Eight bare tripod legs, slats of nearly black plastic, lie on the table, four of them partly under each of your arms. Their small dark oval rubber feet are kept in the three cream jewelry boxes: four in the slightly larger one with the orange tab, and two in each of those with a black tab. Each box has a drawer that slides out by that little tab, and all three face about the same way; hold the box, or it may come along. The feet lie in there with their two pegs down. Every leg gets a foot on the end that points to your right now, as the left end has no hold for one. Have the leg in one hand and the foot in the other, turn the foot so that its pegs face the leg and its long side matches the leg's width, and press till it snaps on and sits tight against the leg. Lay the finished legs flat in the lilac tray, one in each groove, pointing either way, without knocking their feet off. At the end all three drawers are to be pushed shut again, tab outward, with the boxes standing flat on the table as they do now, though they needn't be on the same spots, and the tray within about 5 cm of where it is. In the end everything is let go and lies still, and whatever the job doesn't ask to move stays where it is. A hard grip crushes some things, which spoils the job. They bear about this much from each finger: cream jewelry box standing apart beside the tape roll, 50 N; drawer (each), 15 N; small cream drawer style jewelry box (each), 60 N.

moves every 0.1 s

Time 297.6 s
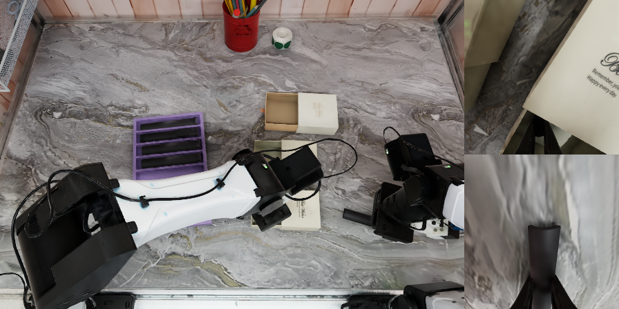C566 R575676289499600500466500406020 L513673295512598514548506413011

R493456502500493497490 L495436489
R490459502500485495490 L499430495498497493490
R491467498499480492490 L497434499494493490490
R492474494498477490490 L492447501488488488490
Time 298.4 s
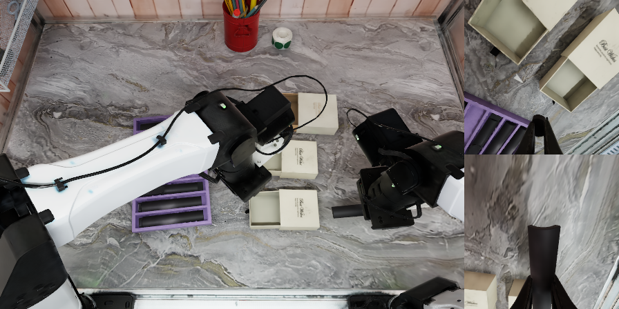C566 R562658293508600503507503400020 L503652300520598499567486427011

R490479503500474488490 L499452501484484477490
R491482503502474489490 L500452502486484476490
R493484504505474489490 L500451502486484475490
R493486505506473490490 L500451502487484474490
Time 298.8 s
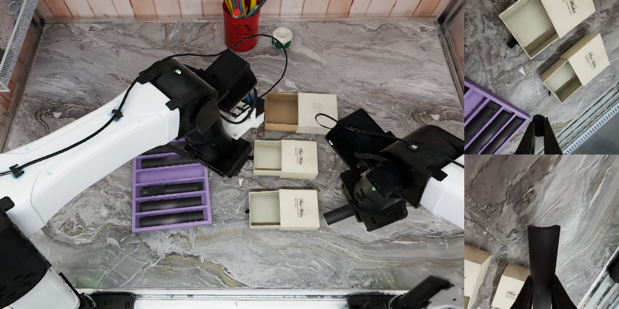C566 R556655294514599507534502406020 L498644305536593491576465445011

R492486507507473491490 L500452503488484474490
R490486510508473491490 L501455501490486475490
R488487511509473492490 L502459499491488477490
R486487512510472492490 L505465497493492480490
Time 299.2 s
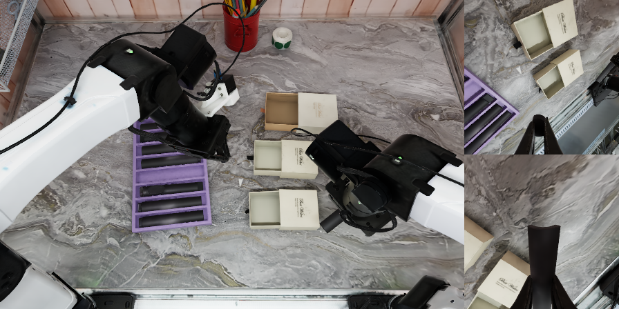C566 R551653294518597516558502419020 L494636308552585489577448463011

R484488514510472493490 L508468497495494482490
R483488515510472493490 L510473496498498486490
R483488516511473494490 L511476495500500488490
R482488516511473494490 L511477495502501490490
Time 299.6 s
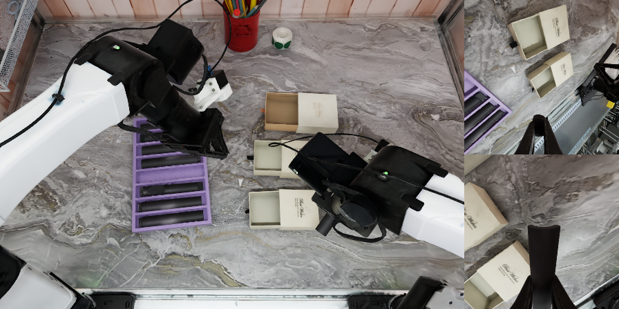C566 R544652295517595526579503438020 L494634308558581488575442469011

R481488516511472494490 L511478495502501491490
R481488515511472495490 L510478496502501492490
R480489515512472496490 L509478496503501492490
R480489514513472498490 L508480496503501493490
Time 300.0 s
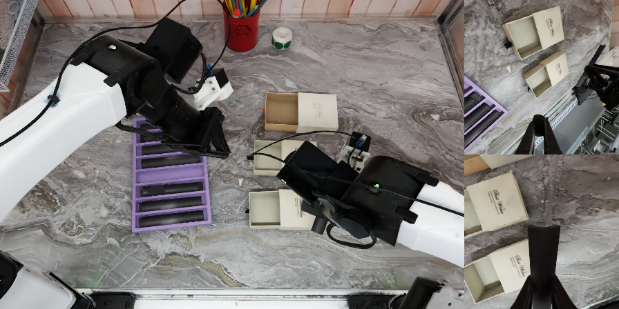C566 R537651297512593535593502462020 L495631308561579488573439469011

R480490513513472499490 L507485498502501495490
R480489513513472500490 L505493499501500497490
R479488514514472501490 L503499501
R478489514514472502490 L502500502
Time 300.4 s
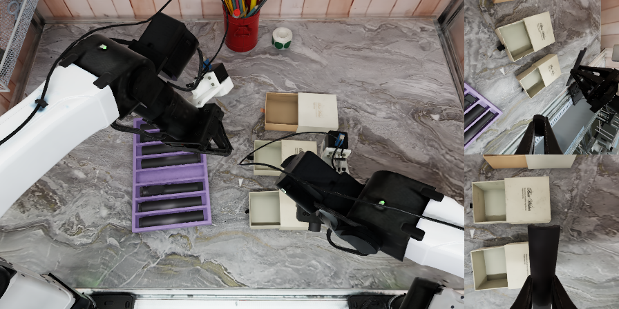C566 R532650297502590544599503489020 L496628307564576489571436469011

R476488513514471502490
R474487513514471503490
R472487512513470504490
R471488510512470504490
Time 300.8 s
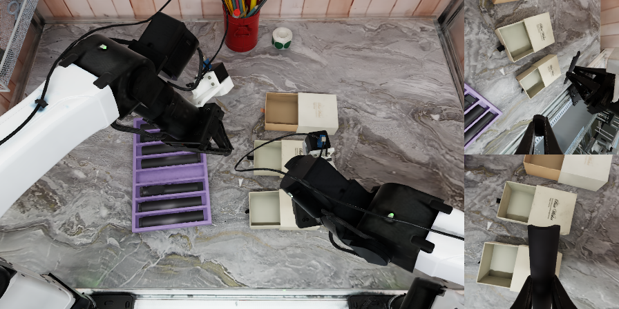C566 R526650298489586550599503516020 L496628308564576489571436469011

R471488510512470505490
R470488510512470506490
R471487510512470507490
R469486510512470509490
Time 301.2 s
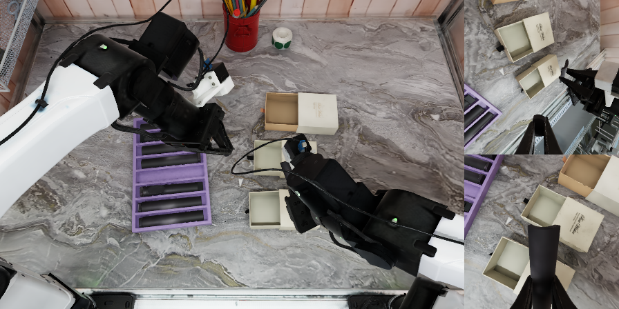C566 R520651298474583550590502543020 L496628308564576489570436469011

R466485510511470510490
R465485510511469511490
R465486510511469512490 L499502500
R466489508510469512490 L500502501
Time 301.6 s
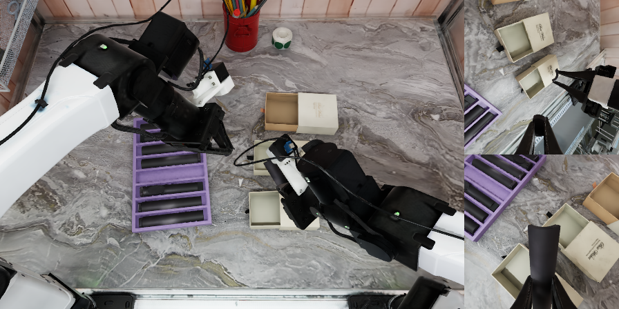C566 R514650299457578545576504565020 L496628308564576489570436468011

R466490507510468512490 L500502501
R467488506510470512490
R469486505510472512490
R473486503509478510490
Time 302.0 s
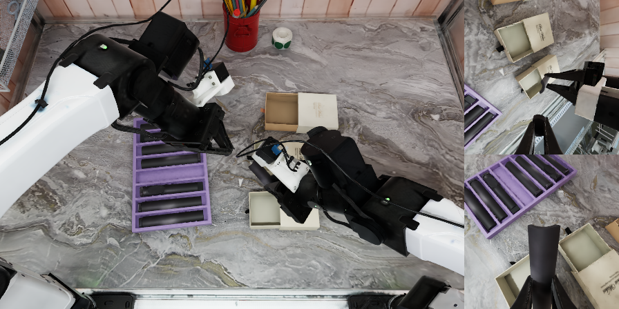C566 R508651298444574536559505581020 L496628308564576489570436468011

R478486503508482509490
R483485503507488508490 L501504499
R487484505506492508490 L502506498
R489484505506495507490 L504508497
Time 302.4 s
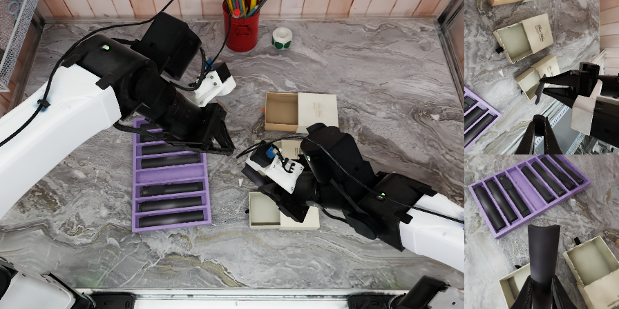C566 R505651297437571530548505588020 L497628308564576490570436468011

R490485506505497506490 L503510496
R491486506505497506490 L502512495
R492487505504498505490 L501512495
R493488505504498505490 L500510495
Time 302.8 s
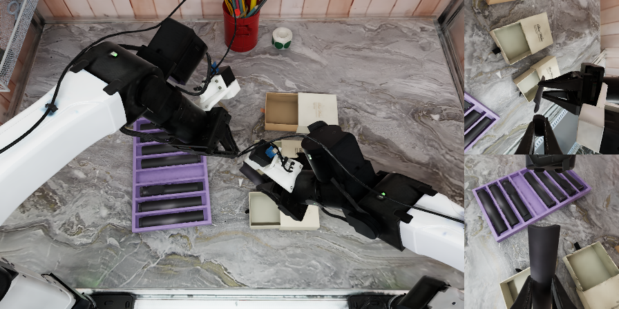C566 R504650298434569531546504589020 L499630307564576490570436467011

R495491504503499503490 L499508496
R497493503502500502490 L498506497
R498495502 L497504497
R499496502 L497505496
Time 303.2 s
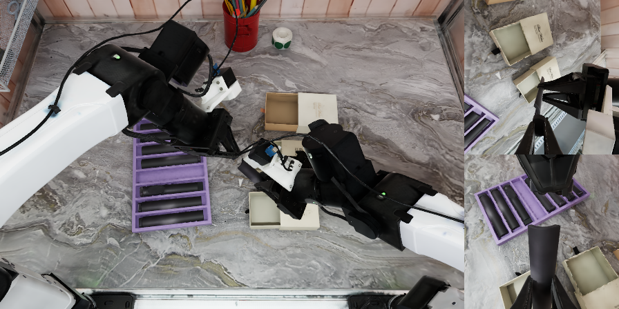C566 R503649298433567531545504589020 L499631307564576490570436468011

R499496502 L496505496
R499496501 L497503497
R500498501 L498500498
L499498499
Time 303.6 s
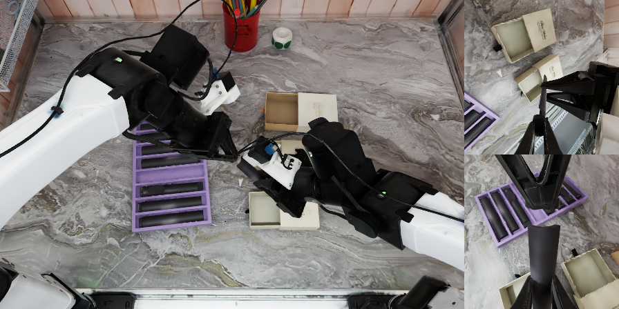C566 R503648299432567532545503589020 L499632306563577489571437469011

L499498499
L499497500
L499497500
L499497500
L499498500
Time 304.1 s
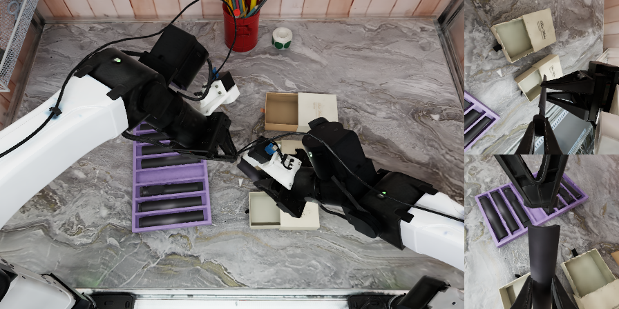C566 R503648299432567532545503589020 L499632306564576489571437469011

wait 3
L501501500
hold
L502502500
L502502500
L502502500
L502502500
L502502500
L502502500
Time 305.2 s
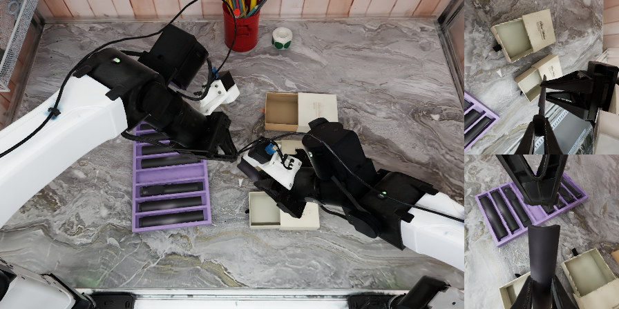C566 R503648299433567532545503589020 L499632306564576490571437468011

L501502500
L501502500
hold
hold
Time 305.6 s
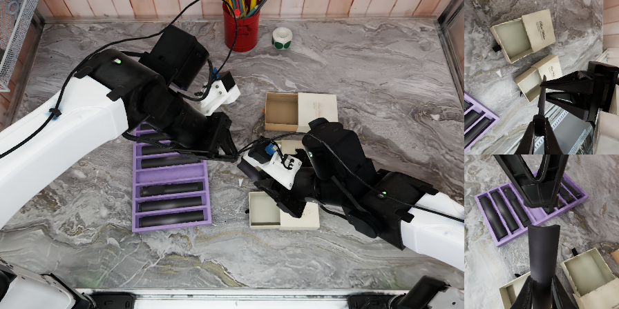C566 R503648299433567532545503589020 L499632306564576490571437468011

hold
L502503500
L503504500
L503505500
L503505500
L502505500
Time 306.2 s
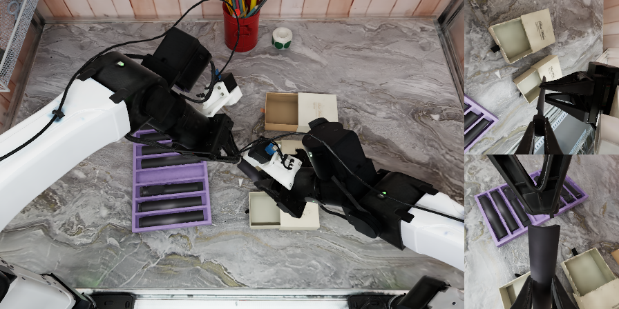C566 R503648299433567532546503589020 L500633306564576490571437468011

L503505500
L503505499
L504506499
L503505499
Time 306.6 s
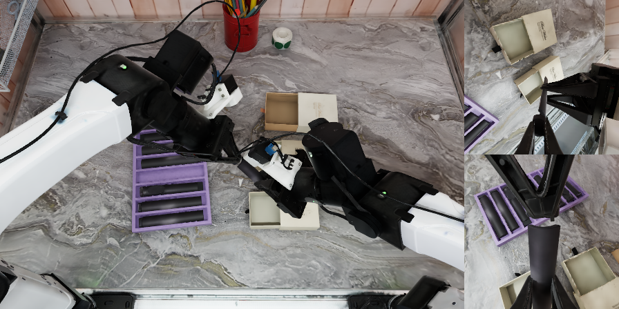C566 R503648298433567532546504589020 L500634306563577490571437468011

L503503499
L502502500
L502502500
L502502499
L502502499
L502502499
L502502499
L501502500
L501502500
hold
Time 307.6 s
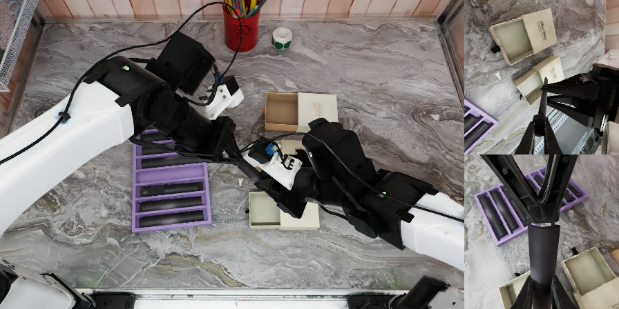C566 R503648299433567532546504589020 L500634306563577490571437468011

hold
hold
hold
hold
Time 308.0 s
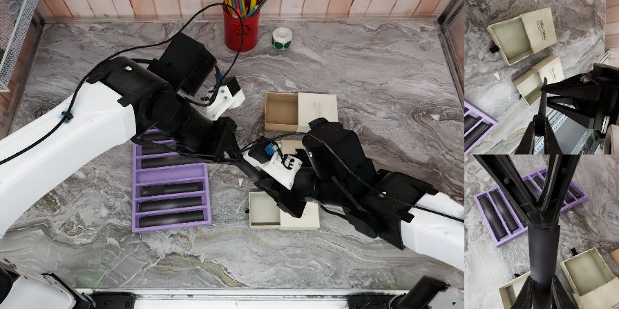C566 R503648299433567532546503589020 L501635306563577489571437468011

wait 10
L501500499
L502502499
L503504499
L504507499
L505509498
L507511497
L506509498
R498497501 L505508499
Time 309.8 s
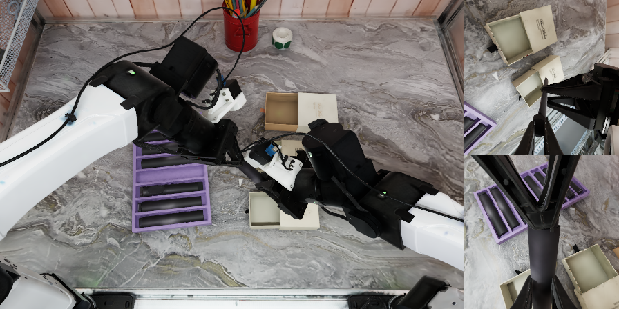C566 R504649298434568531546504589020 L501636305564576489571437469011

R497496502 L503504500
R497496502 L501501501
R497496502 L500499502
R497496502 L498497503
R498496503 L498497503
R498497502 L499498502
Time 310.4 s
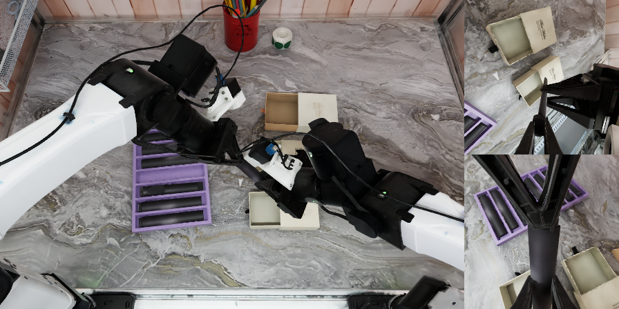C566 R503648298433567532546504589020 L501635306564576489571437469011

hold
hold
hold
R500499501500500501507 L500500501500501500522
L500500501500501500522
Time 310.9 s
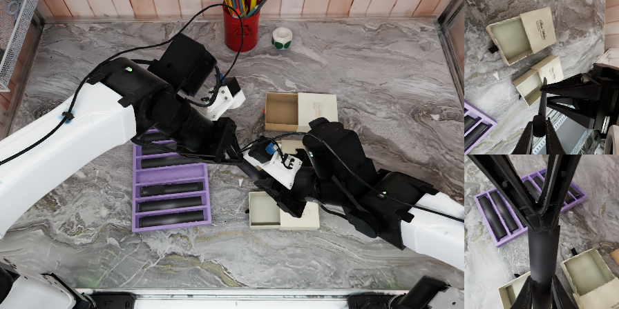C566 R503647299432566533546503589020 L501635305564576489571437468023

L500501501500500500518
R503506495497499498500 L501500502
R504508494496499497500 L501498503
R505508494496499497500 L501498503
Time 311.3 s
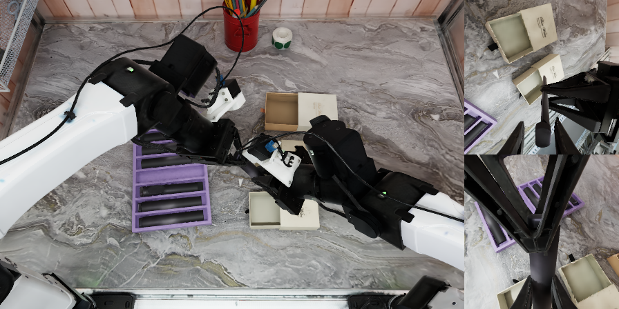C566 R502646300431564533545502589020 L501636305563576488571437469032

R505508494497500497500 L501498503
R504506496497500497500 L501498503
R504506497 L497493504
R504506498 L493489506
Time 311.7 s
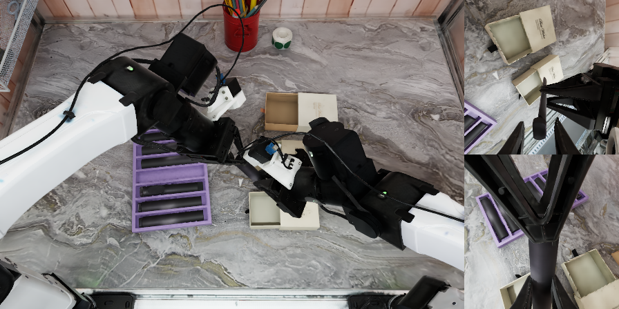C566 R503647299432566532545504589020 L501635305564576488570436468032

R504506499 L485481507
R505507498 L477476508
R497506499499497497500 L465486504501503503500
R488504501499494495500 L457499498503505506500
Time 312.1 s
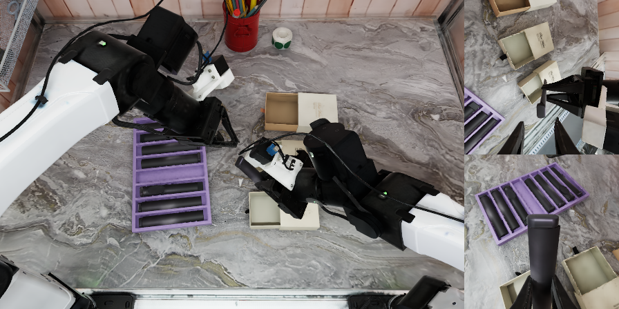C566 R503648298433568531545504589020 L495628311564576493570437466032

R482502503498493494500 L457509492503507507500
R476501505498492493500 L455512490506508507500
R474503503498491492500 L452513490509508508500
R473506502497490491500 L449514491510508508500
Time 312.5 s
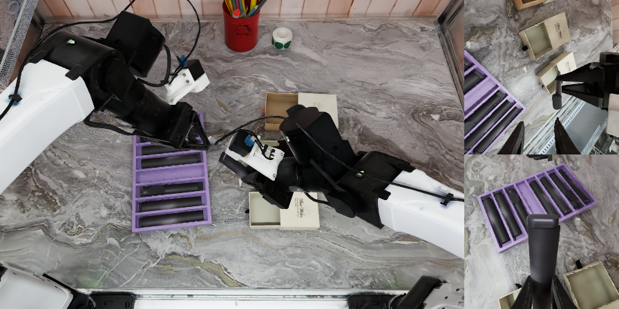C566 R496648300435572524539504592020 L482631311561579493571442459032

R474509502498490490500 L449515492512509509500
R476511502498490489500 L450516493512510509500
R477512501498490489500 L451516493512510509500
R478513502498490488500 L450516493512510508500
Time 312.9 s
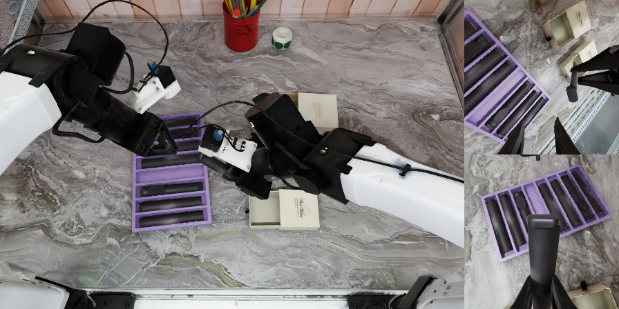C566 R487649302438577516530504595020 L468635312556583499571451449032

R478515502498490488500 L450516493512510508500
R479516502498490488500 L452516493513510508500
R479518502498490487500 L453516494513511507500
R480519502499490487500 L454516494514511507500
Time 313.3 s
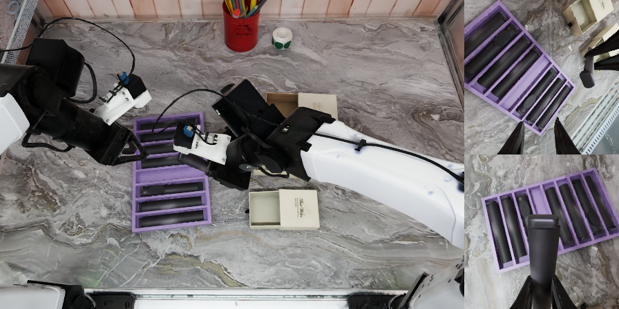C566 R480650303442581510522504597020 L455639311553585504570460441032

R480520501499490487500 L454516495514511506500
R481521500499490486500 L455516495514511506500
R481522500499490486500 L455515495514512506500
R482523501500490486500 L457515495514512506500
